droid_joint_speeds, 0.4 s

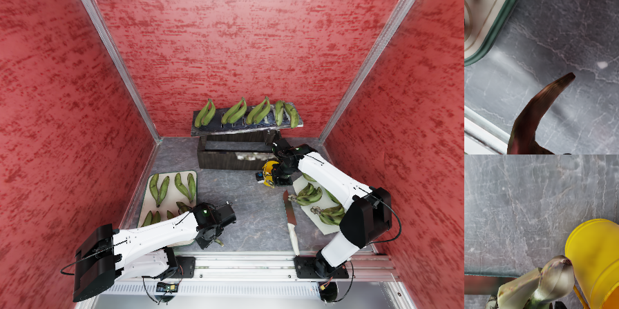R joints 24 100 87 -68 -4 -73, 318 -149 143, 10 10 -99, 99 13 12, 16. L joints -60 74 46 -62 -3 -103, 102 144 71, 4 3 -100, 67 -75 1, 25. Camera -51 59 797, 63 -1 -77, 0 -100 1

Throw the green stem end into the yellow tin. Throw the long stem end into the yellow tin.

[-0.40, 0.00, 0.14, 0.06, -0.61, 0.06, 0.99, 0.00, 0.00, 0.00, 0.00, 0.00, 0.00, 0.80]
